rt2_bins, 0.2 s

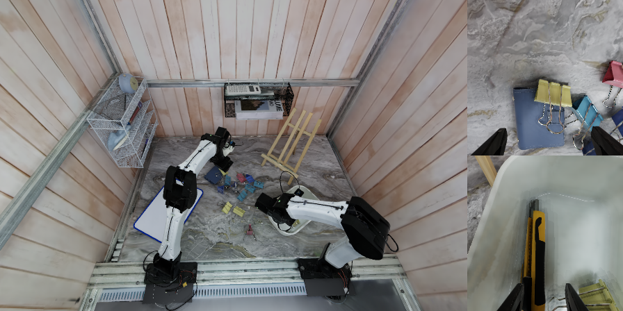R 226 -194 52, 43 -43 -79, -71 -70 -1, 44. L 466 114 86, 23 -8 -97, -63 -77 -8, 80. Camera -121 65 884, 63 -2 -78, -3 -100 0

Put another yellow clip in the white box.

0 128 128 128 128 128 128 115 128 128 128 128 128 128 37
